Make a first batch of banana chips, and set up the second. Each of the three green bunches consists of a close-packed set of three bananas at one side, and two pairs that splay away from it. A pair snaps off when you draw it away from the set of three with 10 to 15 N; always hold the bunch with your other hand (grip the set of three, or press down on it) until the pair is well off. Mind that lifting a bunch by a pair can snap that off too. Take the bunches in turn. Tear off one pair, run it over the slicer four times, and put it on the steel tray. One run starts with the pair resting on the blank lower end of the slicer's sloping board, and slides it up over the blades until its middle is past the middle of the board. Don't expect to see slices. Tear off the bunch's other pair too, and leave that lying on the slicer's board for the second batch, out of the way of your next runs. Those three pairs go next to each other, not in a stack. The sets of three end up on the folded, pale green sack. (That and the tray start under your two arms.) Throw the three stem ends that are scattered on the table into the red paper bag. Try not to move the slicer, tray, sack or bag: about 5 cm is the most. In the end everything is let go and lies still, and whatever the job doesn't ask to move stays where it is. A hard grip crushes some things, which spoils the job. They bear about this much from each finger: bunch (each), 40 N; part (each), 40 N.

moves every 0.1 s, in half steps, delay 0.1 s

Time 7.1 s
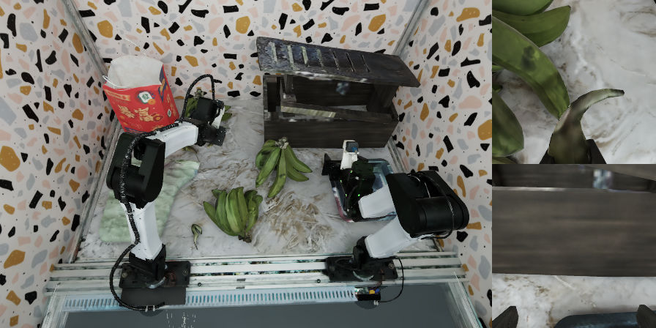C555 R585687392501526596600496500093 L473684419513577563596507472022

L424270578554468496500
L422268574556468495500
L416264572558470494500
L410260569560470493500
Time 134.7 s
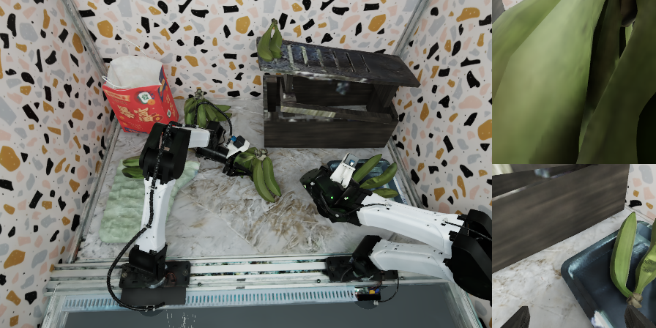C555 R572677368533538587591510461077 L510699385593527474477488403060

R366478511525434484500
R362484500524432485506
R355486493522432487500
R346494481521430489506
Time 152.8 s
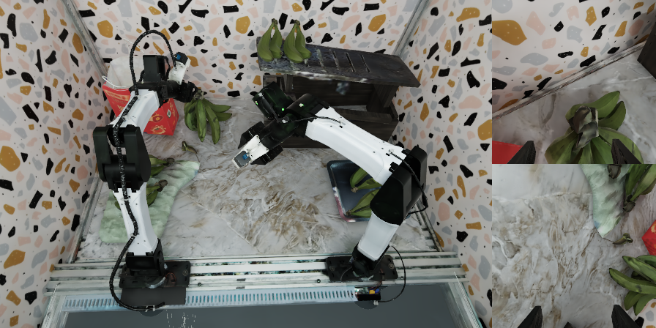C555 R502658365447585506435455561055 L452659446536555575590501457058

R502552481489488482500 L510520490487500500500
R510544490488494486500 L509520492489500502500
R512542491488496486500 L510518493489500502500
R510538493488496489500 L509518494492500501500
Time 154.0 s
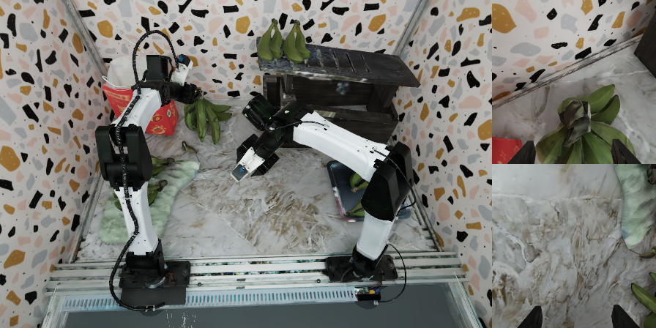C555 R503665362455589499428464560055 L454661445536560572590499456058

R496494502
R496494502
R498494503
R499498502
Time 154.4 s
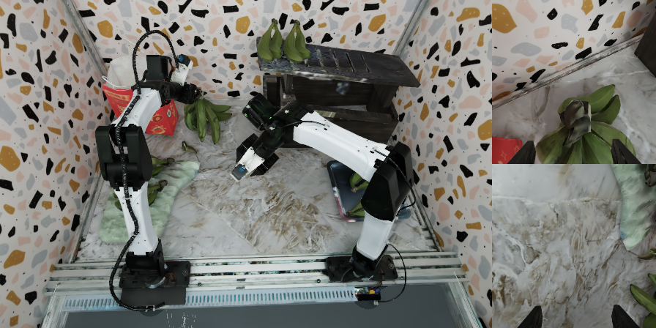C555 R502665362454589499428464559055 L454661445536560572590499457058

hold
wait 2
L508508516506500499500
L514518531508498499500
L519540542507498498494
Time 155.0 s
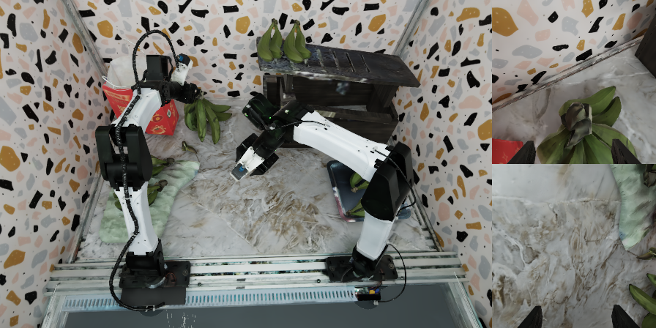C555 R502664362454589499428463559055 L454661446535557574590500457058

L528562546501498498494
L528560539497500498495
L524544531
L514510521502498497488
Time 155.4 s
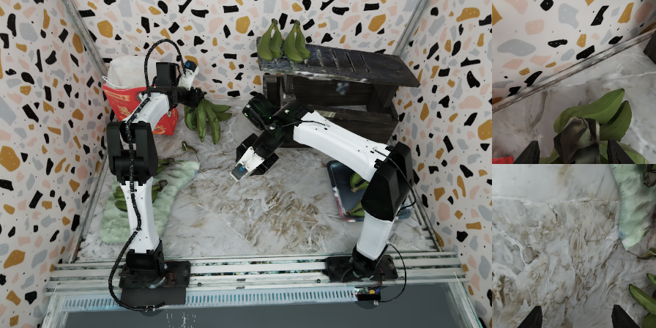C555 R502664362454589499428463559055 L457673452536560572590500456051

L508490513505498496489
L503490510502498497495
L502494507
L502496507
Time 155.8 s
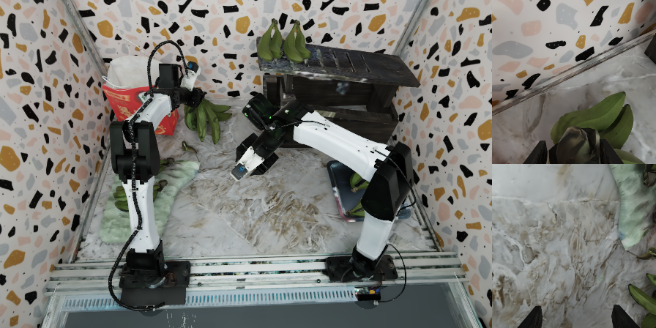C555 R502664362454589499428463559055 L458672453536558573590501456040

L502498507
L502500504500498497493
L502500501500498497493
L503502500498498499487
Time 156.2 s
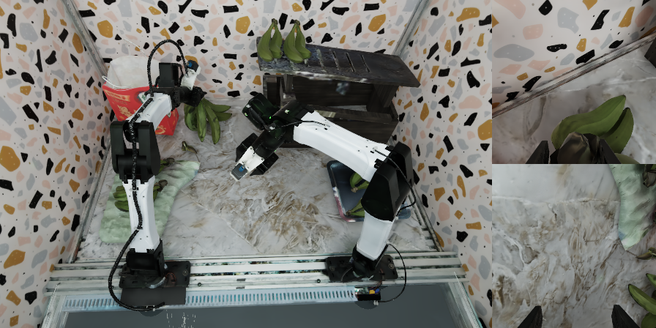C555 R502664362454589499428463559055 L458672453536558573590500456034

L497500500500498500487
L496502502500500500487
L497500500500500500487
L500500500500500500487
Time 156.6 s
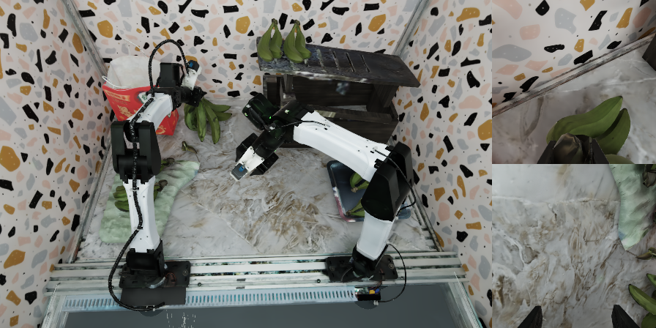C555 R502664362454589499428463559055 L459672453536558573590499456024

L500500500500500500487
L500500500500500500493
L500500500500500500493
L500500500500500500493
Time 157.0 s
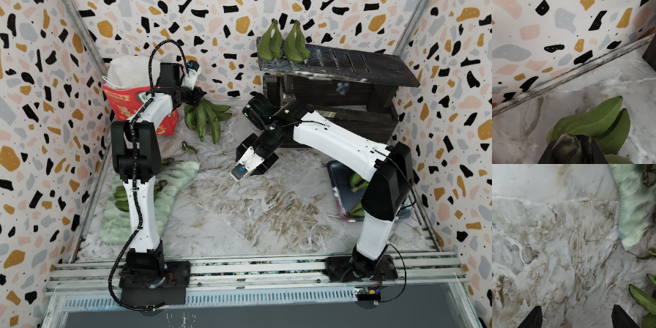C555 R502665362454589499428463559055 L459672453536558573590499456024

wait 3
L502478504508500499490
L504454508514502498490
L506428512522502497490
L508402513528502496490
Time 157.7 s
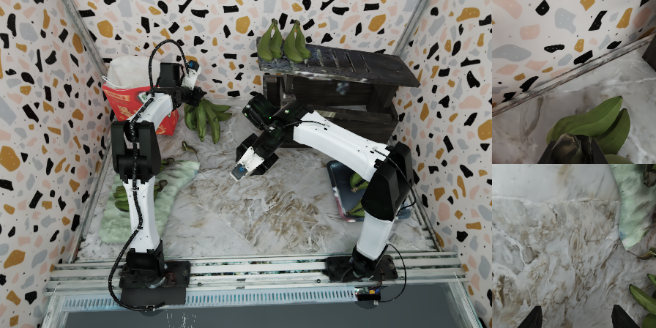C555 R502665362454589499428463559055 L459672453536558573590499456024

L509378517536504495490
L510352520542504494490
L511336521548504493490
L513318522552504494490
L510318523550504493490
L510320523550504493490
L510320523550504493490
L510320523552504494490
L510320523552504494490
L510320523550504493490
L509324522550504493490
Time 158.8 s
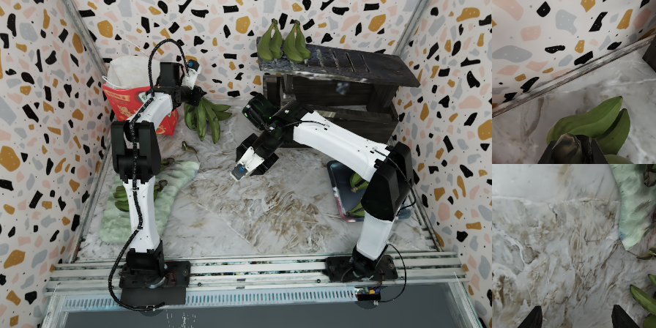C555 R502665362454589499428463559055 L459671454536557574590499456024

L509336517548504493490
L509360512542504494490
L509382504535504494490
L508402506529504495490
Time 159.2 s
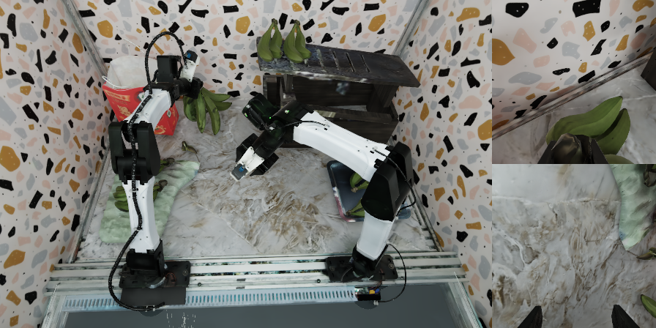C555 R502665362454589499428463559055 L459659456537548579590503456024

L505426506524502495490
L504456508517502498490
L501484508510500500490
L500504507
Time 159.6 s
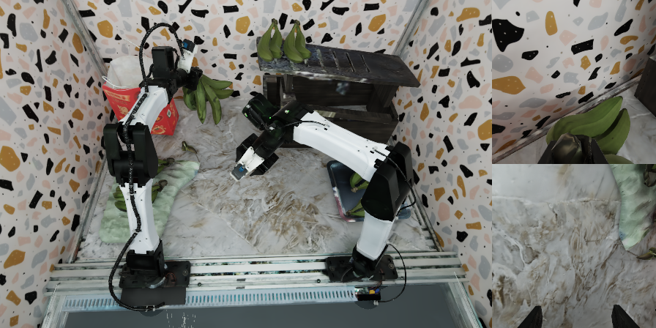C555 R502665362454589499428463559055 L460648456540539583589505455024

L498512506
L499514504
L498512503
L498512503
L496512505
L496512505
L496512505
L496512505
L498512503
L498512503
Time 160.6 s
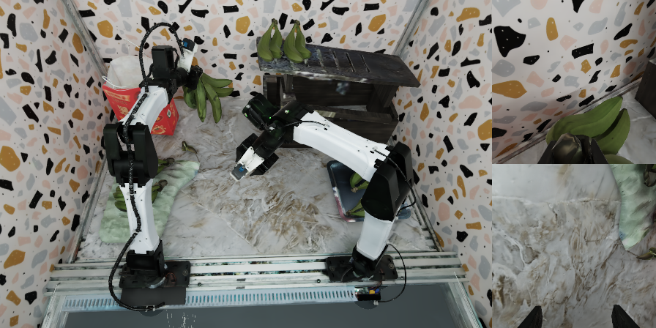C555 R502665362454589499428463559055 L460648456539538583589506455024

L498512503
L500510503
L500510503
L500510503
L517518478495514506490
L531528453493526510490
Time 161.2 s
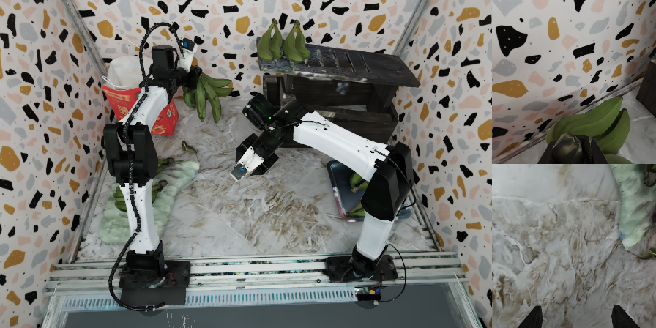C555 R502665362454589499428463559055 L460649456539539584589507455024

L552538409486544515490
L570532372482558517490
L584504343484568515490
L594478330486574512490
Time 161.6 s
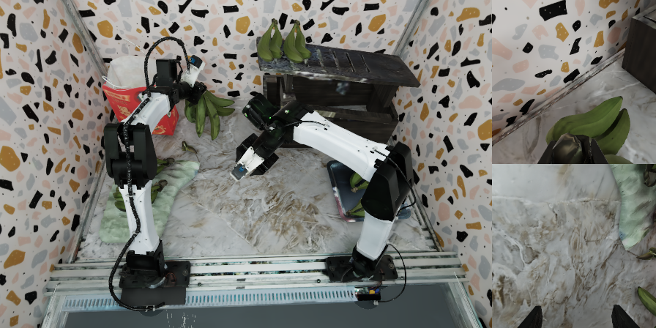C555 R502665362454589499428463559055 L466664444549553570579508439024

L599468327490576507490
L597482325486576505490
L595508326480576503490
L592532326473574502490
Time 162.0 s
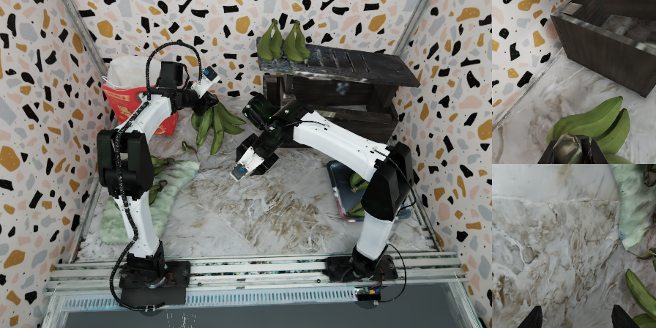C555 R502665362454589499428463559055 L480658425565555552554515417024

L592546326469572501490
L592546326466572499490
L591538331466570495490
L590528335467566490490
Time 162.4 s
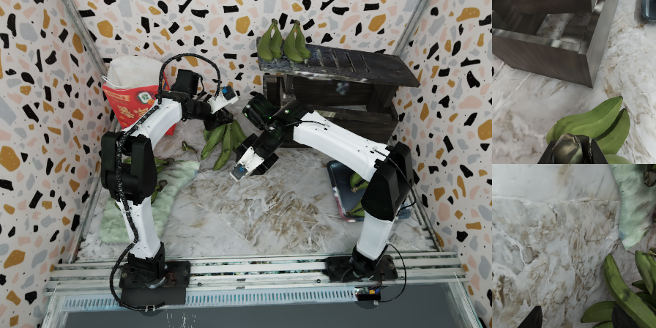C555 R502665362454589499428463559055 L494665409574561528525513404024

L574526356466556489490
L558528371462544491490
L530522397460530493490
L510522417462520494490
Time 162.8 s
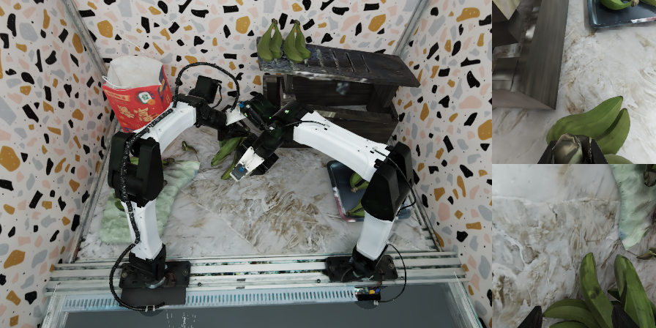C555 R502665362454589499428463559055 L507666397579561512504514401024

L496522429461514495490
L491522436461510495490
L491522436461510495490
L491522436459510494490
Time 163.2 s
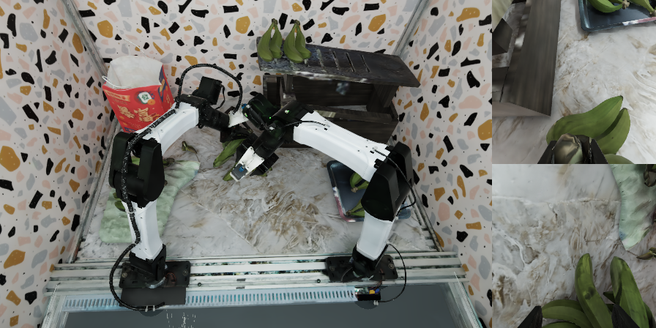C555 R502665362454589499428463559055 L507666396579560511502515401024

L493522437461510495490
L494518442462508497490
L496516449467506497490
L498514456471504498490
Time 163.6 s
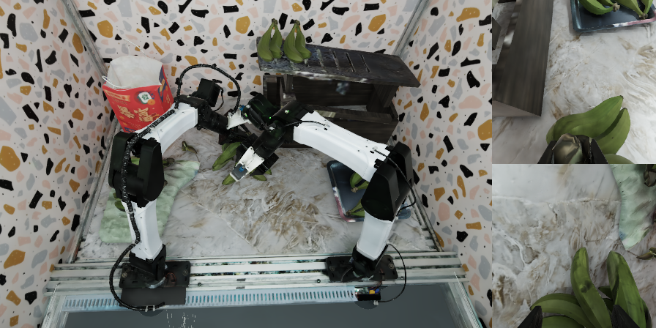C555 R502665362454589499428463559055 L507666393580559505500508400024

L497514465476504499490
L496514472479502501490
L497512480483500502490
L497510488488500503490
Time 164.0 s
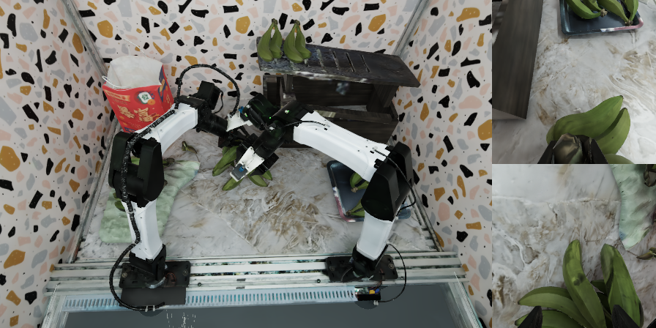C555 R502665362454589499428463559055 L507667389581559499498501400024

L498508493493500502490
L500506497
hold
hold
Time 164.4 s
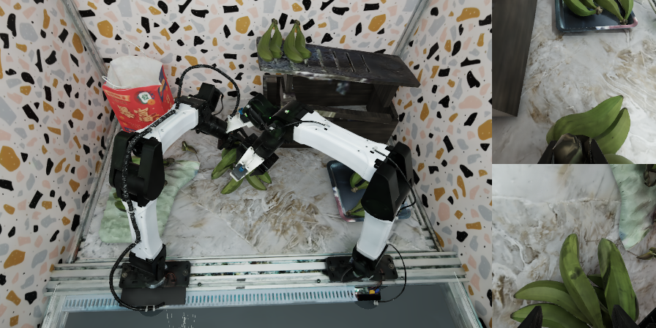C555 R502665362454589499428463559055 L506668388580559497498498400024

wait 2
L509502514503492500490
L521504526504486498490
L521518521503486500490
L516532512503488502490
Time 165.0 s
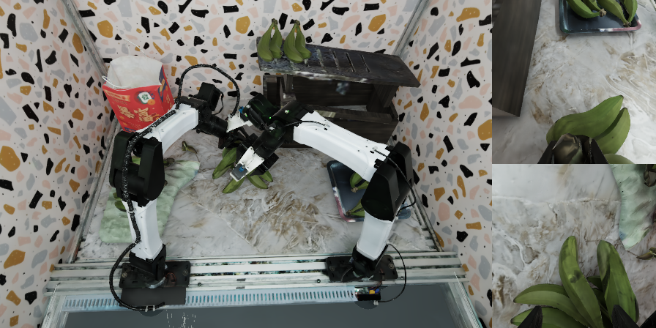C555 R502665362454589499428463559055 L507668390581558499501497400024

L505548504499490512490
L496554502497490518490
L488556506496488522490
L483570502493488525490
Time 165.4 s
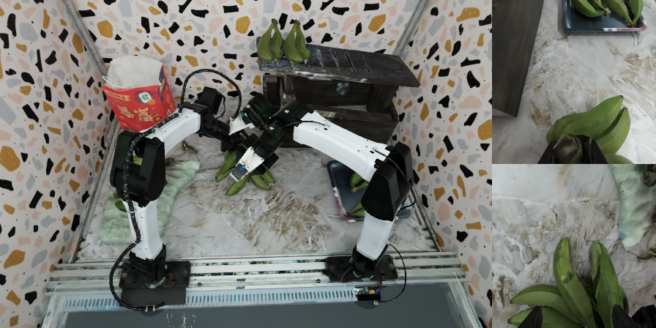C555 R502665362454589499428463559055 L508672390581558500503496400024

L480576500492488527490
L478584499491488531490
L477586497491490531529
L477588497491490531529
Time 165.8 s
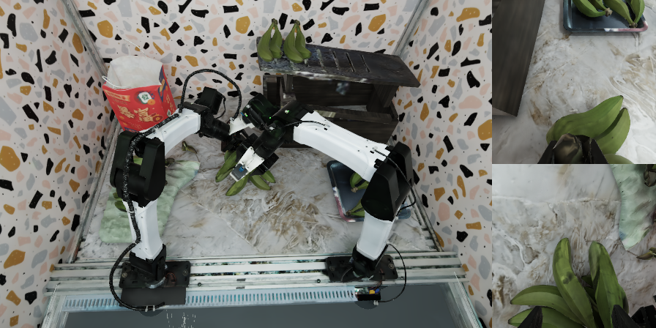C555 R502665362454589499428463559055 L508672390582558500504495400028

L475588496490490533523
L474590495489490532505
L461576485486492532505
L449562478484496531500
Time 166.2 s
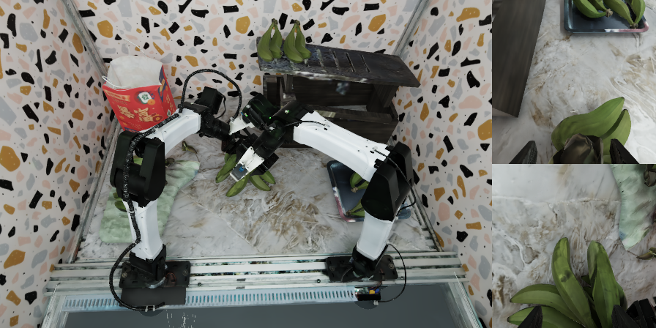C555 R502665362454589499428463559055 L509672390582558501504495400057

L425546473478504516507
L405526476476510499506
L384528495481512483511
L378546502481516473508
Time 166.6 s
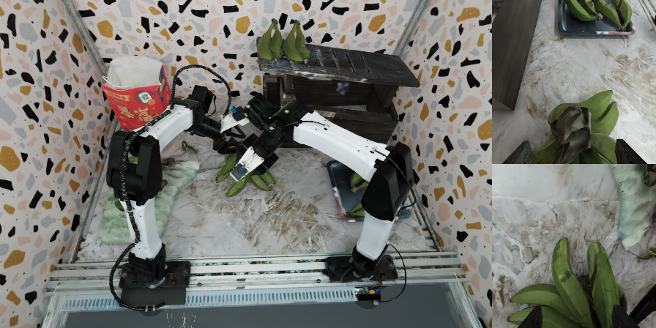C555 R502665362454589499428463559055 L500668390585552496501491400066

L396602504486518472512
L419640501492518471508
L453654489494516475509
L474648488496514479506
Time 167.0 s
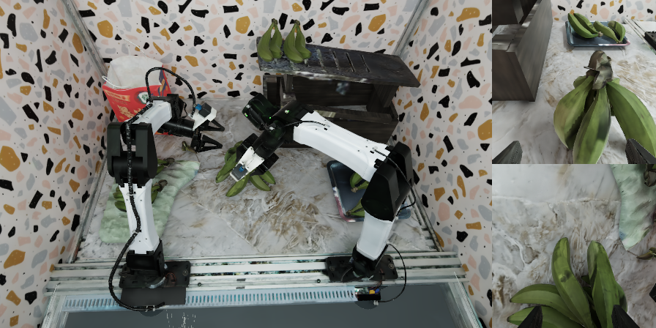C555 R502665362454589499428463559055 L482677399596528495497494400081

L492622484494512488506
L496600482490508497500
L498576473485508506500
L496564469483508512500
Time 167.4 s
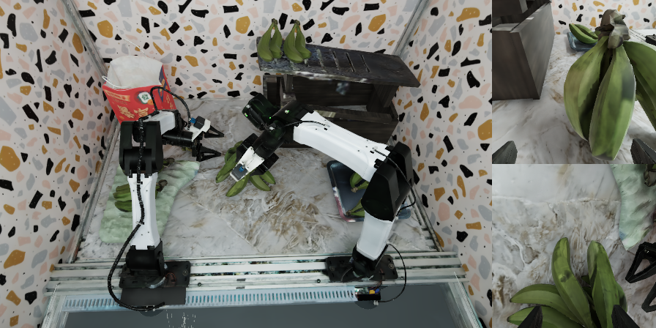C555 R502665362454589499428463559055 L482686402599515495495500400087

L494562465479510517500
L495568461475510519500
L493574460473510519500
L494576458471510521500
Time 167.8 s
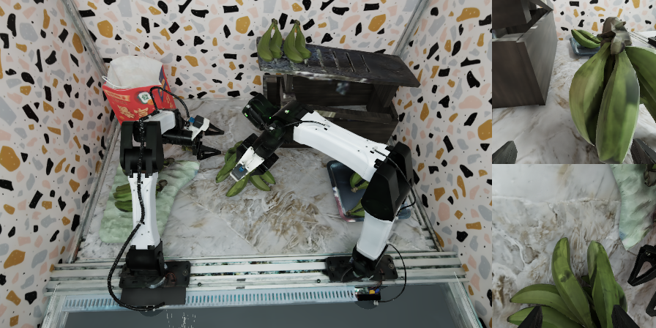C555 R502665362454589499428463559055 L482685402599513495495503400087

L493570460474510521500
L494552465481508521500
L493534472488508519500
L495524484495506516500
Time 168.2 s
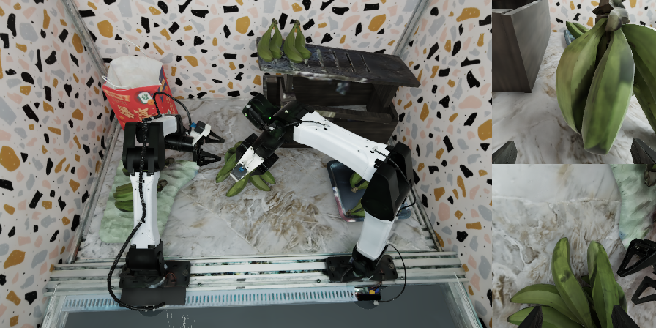C555 R502665362454589499428463559055 L482692398598516492493491401087

L496512492499506512500
L496506495501504508500
hold
hold
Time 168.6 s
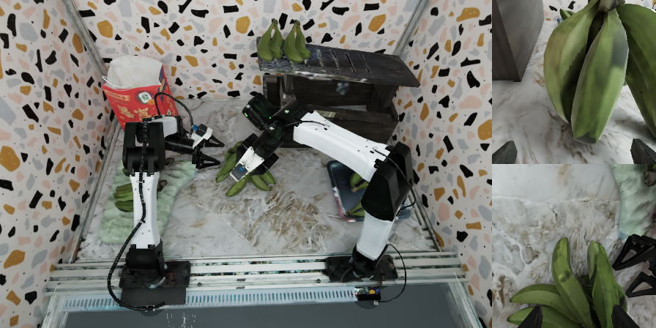C555 R502665362454589499428463559055 L482694397597521489491490401087

L500494503
L501492506
L501492506
L501492506
L501492506
L502494504
L500494503
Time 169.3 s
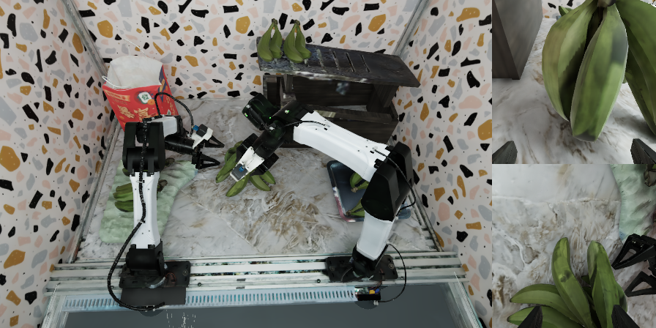C555 R502665362454589499428463559055 L482694397597522488491490401087

L500494503
L500494503
L515502504507500498500
L528508506510500497500
L540512500510500497500
L548510493505502496500
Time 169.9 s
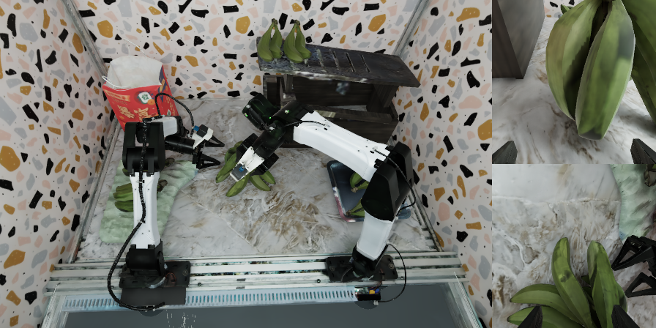C555 R502665362454589499428463559055 L483696397597523490491493401087

L549504492504502495500
L542500497
L534498498
L532496501
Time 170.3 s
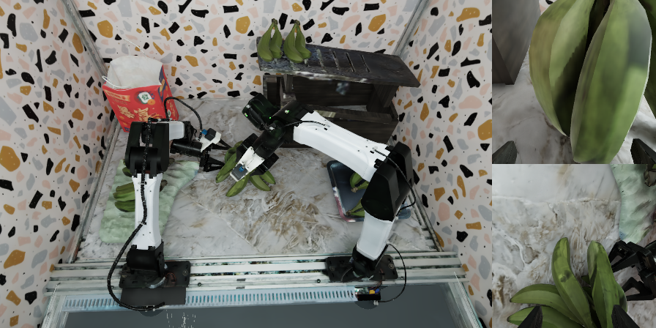C555 R502665362454589499428463559055 L489698396597523489490494401087

L533496500
L534496498
R487512508503496500500 L532496497
R472524514504492498500 L532496497
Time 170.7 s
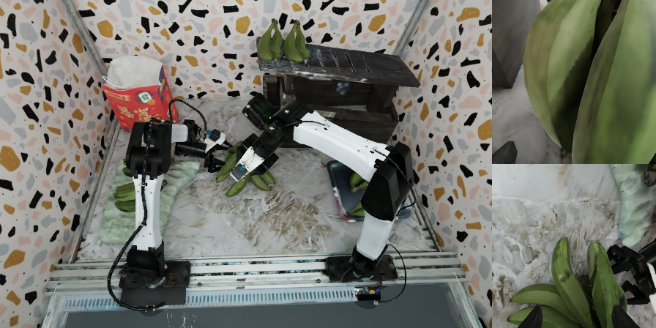C555 R502665362454589499428463559055 L493699396597523489491493401087

R459538521504490498500 L532494497
R445550526504488495500 L532494497
R442550526504486495500 L532494497
R440546522504486498500 L534494495
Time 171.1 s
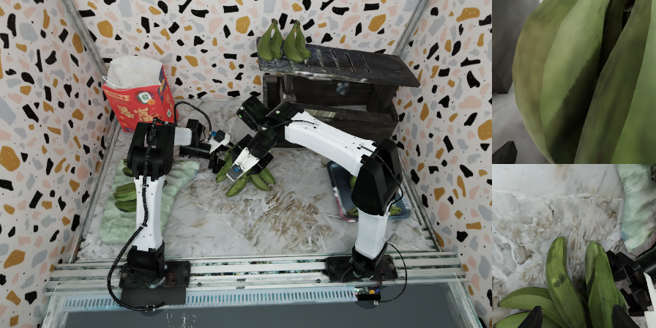C555 R497672367457590498425465557055 L497699396597523490491493401087

R441542518504486498500 L530496490501502496500
R445540516503488500500 L531498486
R457528510503490500500 L521496489502504497494
R472516504503494500500 L514496491502504497494
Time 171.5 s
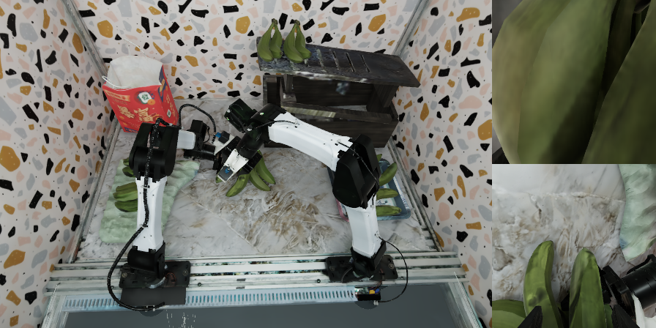C555 R491678370458591497422466553055 L501700394597522489491491401085

R481506498 L510494497504502498491
R484502498 L508494499505502496495
R485504496 L507494498
R485504496 L507494498
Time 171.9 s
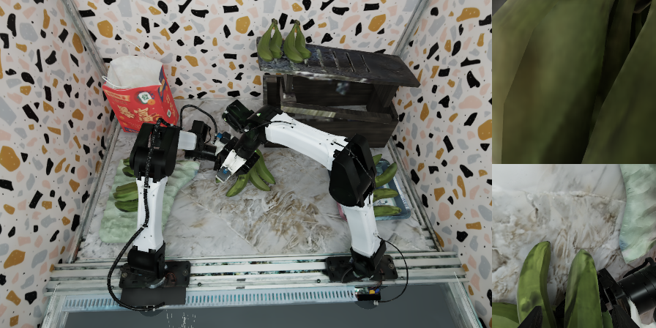C555 R490678370458591497422466552055 L501700394597522489490492401076

R487506498 L506494495
R491506498 L506494495
R497506500 L504496495501502498494
L500498497498500499494
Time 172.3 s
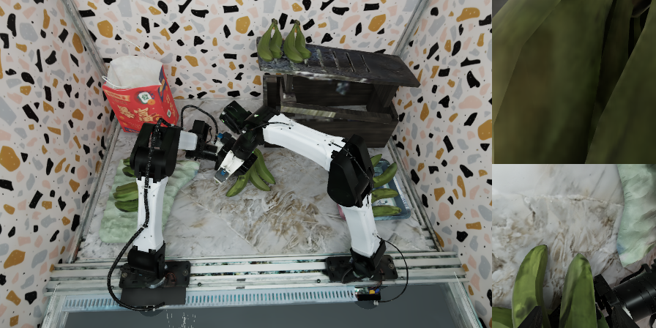C555 R489678369458591497421465551055 L502699394597522488489494401074

L498500499498500499494
hold
hold
hold
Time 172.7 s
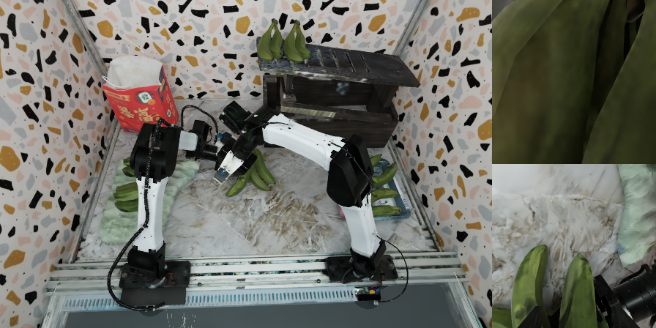C555 R489678370458591497421465551055 L502699394597521488489493401068

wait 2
L498500499499500502494
L498500499499500502494
L500500500500500500488
L500500503502500501488
